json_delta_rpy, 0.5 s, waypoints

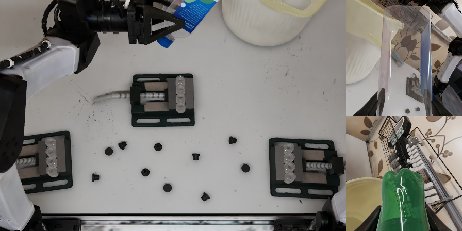R 537 -212 391, 62 76 -20, 64 -35 69, 55. L 384 0 243, 0 -100 -2, -84 -1 55, 52. Camera -34 3 878, 33 1 -94, 0 -100 -1

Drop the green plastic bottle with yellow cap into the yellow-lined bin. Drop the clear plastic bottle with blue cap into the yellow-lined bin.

{"right": {"position": {"x": -1.5, "y": -0.9, "z": 3.1}, "rotation": {"roll": 0.9, "pitch": -0.2, "yaw": 2.4}, "grip": 1.00}, "left": {"position": {"x": 1.4, "y": 1.3, "z": 6.9}, "rotation": {"roll": -0.4, "pitch": -1.9, "yaw": 0.3}, "grip": 0.12}}
